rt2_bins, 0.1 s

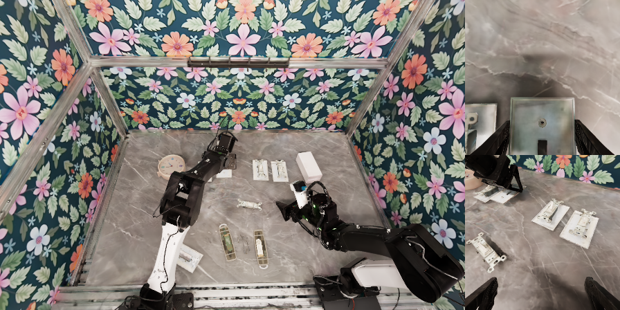R 305 -168 89, 80 39 -46, 43 -90 -1, 91. L 537 60 38, 56 -12 -82, -11 -99 7, 66. Camera -108 106 923, 61 -8 -79, -11 -99 2

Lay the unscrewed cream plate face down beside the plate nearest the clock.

0 128 128 128 129 127 127 1 128 128 125 128 128 127 185
